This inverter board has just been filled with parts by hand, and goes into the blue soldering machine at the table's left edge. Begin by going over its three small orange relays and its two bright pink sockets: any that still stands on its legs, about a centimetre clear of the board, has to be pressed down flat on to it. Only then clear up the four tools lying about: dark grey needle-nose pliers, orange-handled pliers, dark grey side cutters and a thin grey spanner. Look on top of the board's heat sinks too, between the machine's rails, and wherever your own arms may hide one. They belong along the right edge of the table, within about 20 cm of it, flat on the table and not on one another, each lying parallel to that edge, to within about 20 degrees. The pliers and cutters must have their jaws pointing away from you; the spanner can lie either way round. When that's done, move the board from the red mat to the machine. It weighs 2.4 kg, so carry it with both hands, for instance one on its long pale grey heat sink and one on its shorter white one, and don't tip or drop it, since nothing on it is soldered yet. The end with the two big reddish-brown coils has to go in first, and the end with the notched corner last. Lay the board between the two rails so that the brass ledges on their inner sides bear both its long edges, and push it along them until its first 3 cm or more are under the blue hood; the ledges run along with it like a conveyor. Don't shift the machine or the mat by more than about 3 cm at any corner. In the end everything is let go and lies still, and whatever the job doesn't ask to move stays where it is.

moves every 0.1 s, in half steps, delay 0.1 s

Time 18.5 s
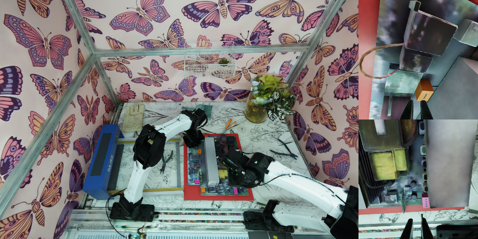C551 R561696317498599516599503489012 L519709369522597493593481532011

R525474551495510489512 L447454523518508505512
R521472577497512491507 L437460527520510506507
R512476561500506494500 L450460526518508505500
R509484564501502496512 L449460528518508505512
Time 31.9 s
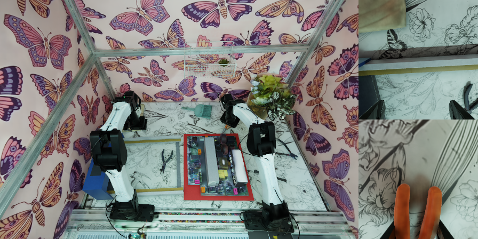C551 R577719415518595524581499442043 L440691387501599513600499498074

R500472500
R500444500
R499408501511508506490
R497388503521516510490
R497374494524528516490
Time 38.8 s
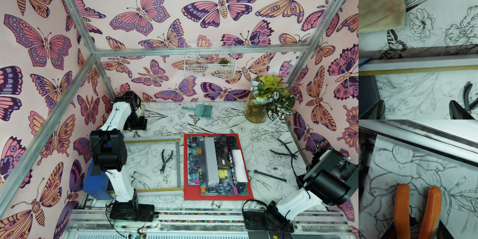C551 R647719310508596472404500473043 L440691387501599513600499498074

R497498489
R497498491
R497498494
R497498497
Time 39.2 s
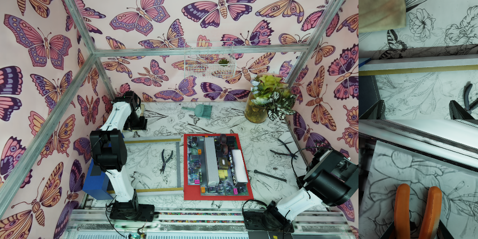C551 R648719309508595471404500473043 L440691387501599513600499498074

R497498497
R496498499
hold
hold
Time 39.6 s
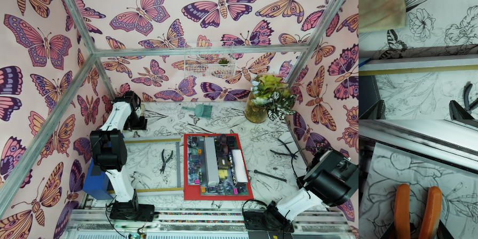C551 R647719309508595470404499473043 L440691387501599513600499498074

hold
hold
R501498501500500500518
R501498501500498500518
R500472506500498500517
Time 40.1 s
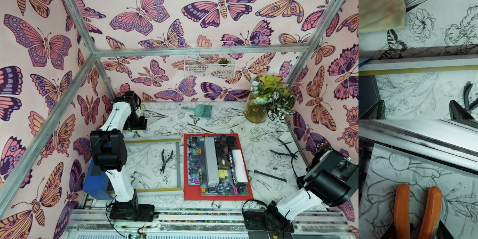C551 R647719308507595470403499474051 L440691387501599513600499498074

R500446511
R497428534507488507496
R493420556514476512500
R480438575518466519493
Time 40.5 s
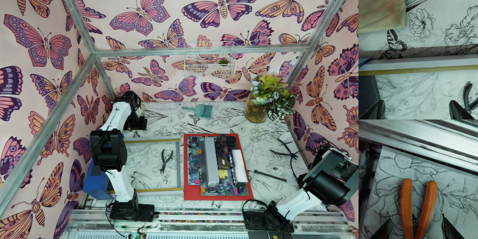C551 R648713310507595469404498472058 L440691387501599513600499498074

R466458586519460526500
R469478563515470524500
R469492569517468526495
R469504577518466527495
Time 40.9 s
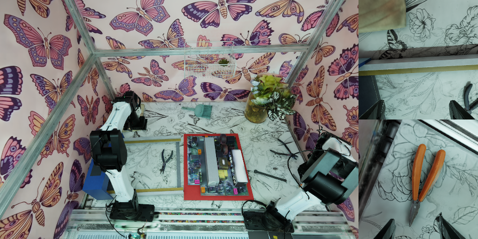C551 R646705321505597477410495457052 L440691387501599513600499498074

R475504566515472521500
R475504580519468520495
R475502586522466520495
R480504575520472517500
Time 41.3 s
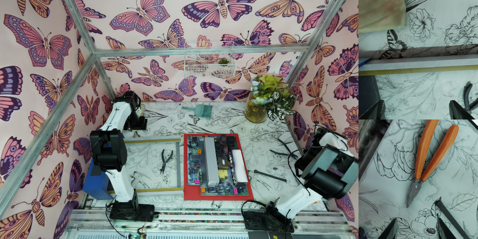C551 R643705329500598482417490445045 L440691387501599513600499498074

R478504583521468519500
R475504589525466520500
R480502577522470517500
R476502585524468516495
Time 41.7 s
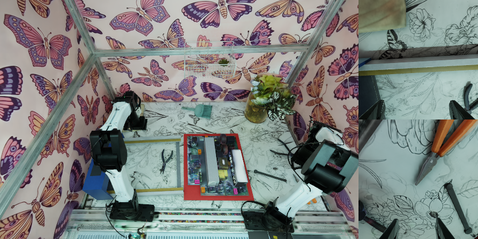C551 R640706339495599489427489433044 L440691387501599513600499498074

R477504589525466517495
R482504582524470513500
R482504579524470513500
R483502572522474512500
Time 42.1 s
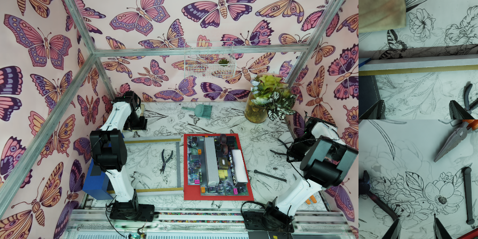C551 R638706348490599495437489423040 L440691387501599513600499498074

R486500575524474510500
R486502569524476510500
R488502556520482509500
R492502552518484507500
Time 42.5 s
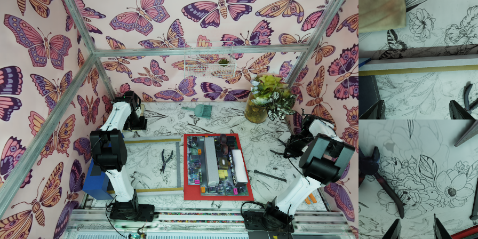C551 R636707354487599499445492417040 L440691387501599513600499498074

R494502551517486506500
R492502552517486506500
R492502552517486506500
R494502551518486505500
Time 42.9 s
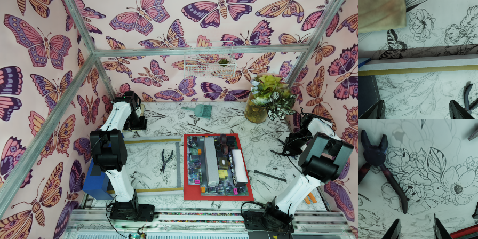C551 R635707358485599501449493414040 L440691387501599513600499498074

R492502549518486505500
R495500544517488506500
R497500540515490504500
R498500535514492503500
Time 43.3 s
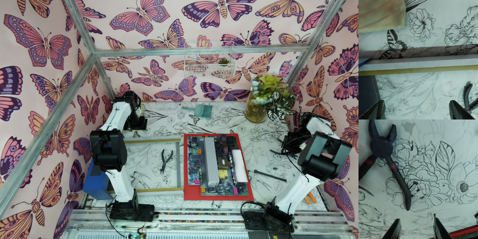C551 R635707360484599502453495412040 L440691387501599513600499498074

R497502531513494504500
R497502531513494504500
R497502531513494504500
R498500527511496503500
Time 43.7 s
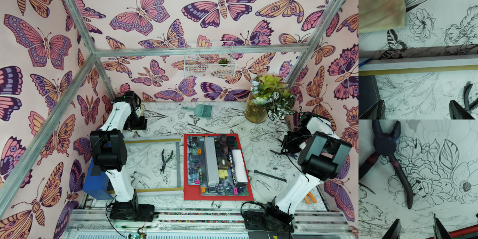C551 R634707361483599504454496411040 L440691387501599513600499498074

R500500520507498502500
R500498511
R500500506
hold
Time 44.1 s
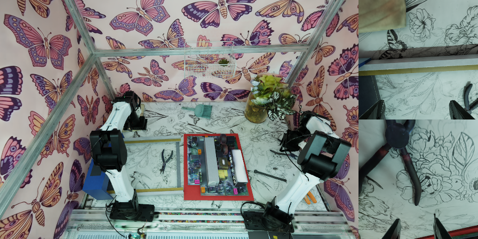C551 R634707364482598508455499411040 L440691387501599513600499498074

hold
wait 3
R500522497
R500540497
R499546496
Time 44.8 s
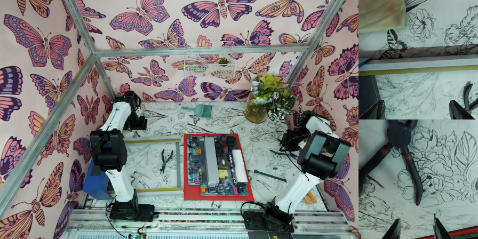C551 R634708365482598508455500411040 L440691387501599513600499498074

R497550494
R497542497
R499536499
R499532499
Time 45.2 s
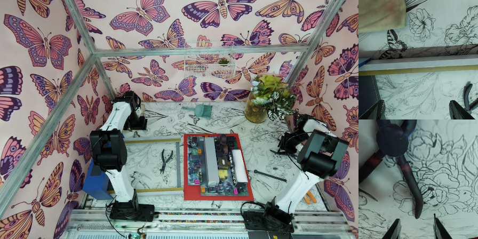C551 R634714364482598508455499411040 L440691387501599513600499498074

R497530497
R497526494
R496526493
R496526493
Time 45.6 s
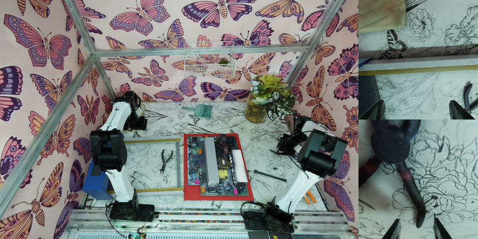C551 R634717365482598508455500411040 L440691387501599513600499498074

R496524493
R496520493
R496514493
R494510491
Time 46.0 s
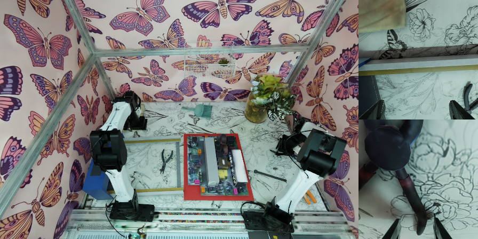C551 R634720365483598509455500411040 L440691387501599513600499498074

R494510491
R493510490
R494506491
R497504494
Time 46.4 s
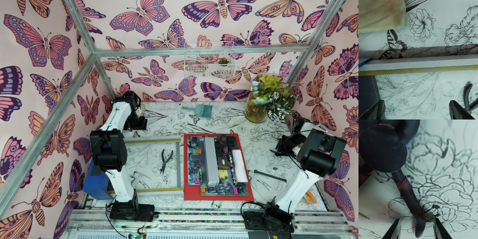C551 R634720365482598508456499410040 L440691387501599513600499498074

R499502496
R499502496
R499502496500500500461
R499502496500500500461
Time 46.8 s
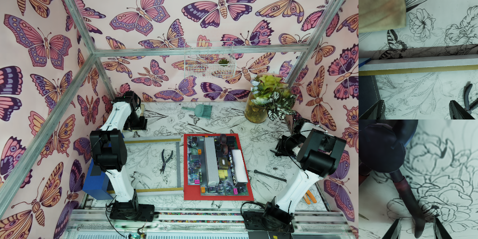C551 R634720365482598508456500410029 L440691387501599513600499498074

R497502494499500501482
R501502499500500500492
R501502499500500500492
R501502499500500500492
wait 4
R501474499
R503446497
R506432494500484497492
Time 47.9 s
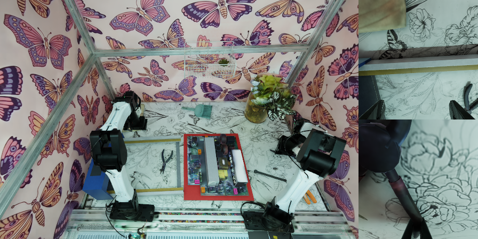C551 R633720364482598507456499410009 L440691387501599513600499498074

R510418496503468494492
R514422500507454490492
R514430497509448489492
R514438495507444487492
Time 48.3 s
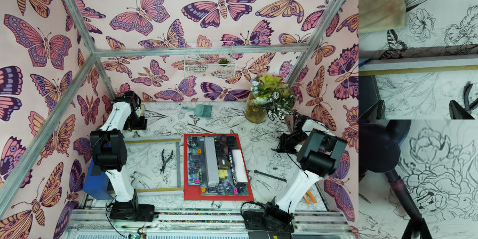C551 R633715364480598504468498405009 L440691387501599513600499498074

R517440495507442485492
R523438498507442485492
R525440498507440485492
R524442496507440485492
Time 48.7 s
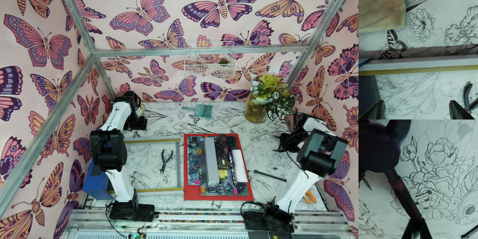C551 R635712363482598501493499400009 L440691387501599513600499498074

R523446495506440486492
R523450492504440487492
R527450493506440489492
R530452493506440489492
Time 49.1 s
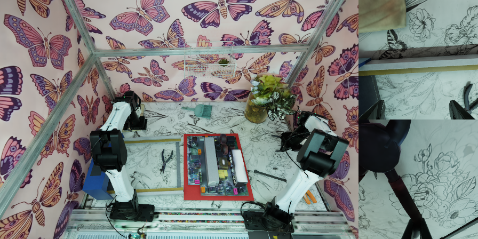C551 R636709362485599497520501402009 L440691387501599513600499498074

R530456491506440489492
R530460491503440489492
R530464491502440490492
R531464492503440492492
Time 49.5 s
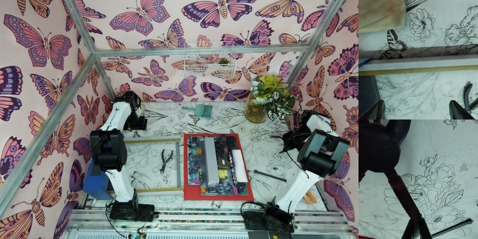C551 R639707360488599495546501411009 L440691387501599513600499498074

R531468492503440492492
R531474489502440493492
R531476489499440493492
R531476492500440494492
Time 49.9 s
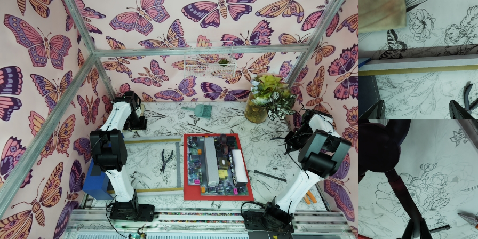C551 R642706359492599492569500427009 L440691387501599513600499498074

R533478493499440496492
R531482492499440496492
R530484491497440497492
R527486491497440497492
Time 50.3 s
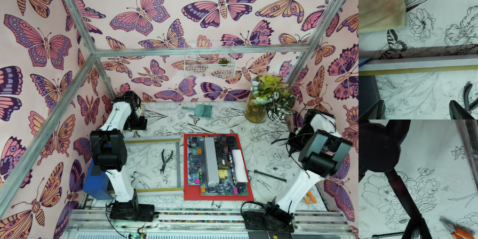C551 R645706358495599490586499449009 L440691387501599513600499498074

R526488492496440499492
R527490493496440499492
R526492495496440499492
R526494495496440499492
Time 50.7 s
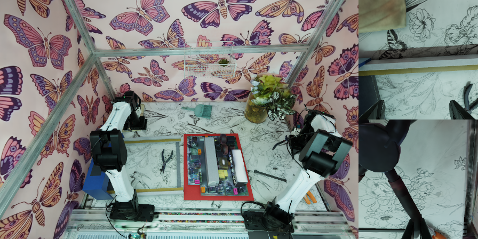C551 R647707356497599486597499475009 L440691387501599513600499498074

R524494496496442499492
R523500498496442501492
R523504498496442501492
R520516497496444501492
